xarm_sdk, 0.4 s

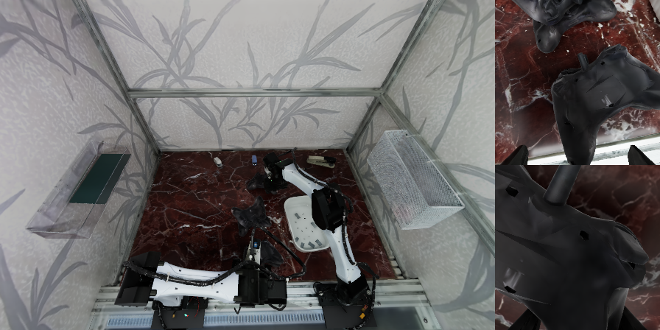R 458 -78 28, 20 5 -98, 29 -96 1, 58. L 82 46 132, 56 -6 -83, -19 -98 -5, 80. Camera -82 64 912, 62 -2 -79, -2 -100 0
right.set_servo_cartesian([458.1, -78.3, 27.9, 179.6, -11.7, 16.9])
right.set_gripper_position(527)
left.set_servo_cartesian([82.2, 46.0, 132.2, -176.4, -33.8, -12.7])
left.set_gripper_position(730)

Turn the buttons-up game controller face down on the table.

right.set_servo_cartesian([458.6, -77.3, 29.0, 179.6, -11.9, 17.0])
right.set_gripper_position(145)
left.set_servo_cartesian([81.3, 44.2, 119.5, -177.1, -33.7, -12.3])
left.set_gripper_position(735)
